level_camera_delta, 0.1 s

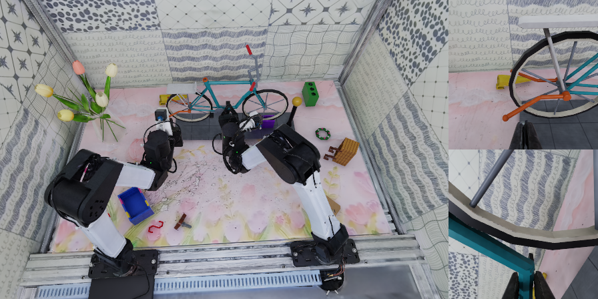R 15 741 621, -1 2 100, 19 98 -2, 12. L -195 715 540, -2 18 98, 100 1 2, 0. Camera 858, -1 86 51, 100 1 0

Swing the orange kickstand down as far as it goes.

R501513499500500500488 L502498502501501500500
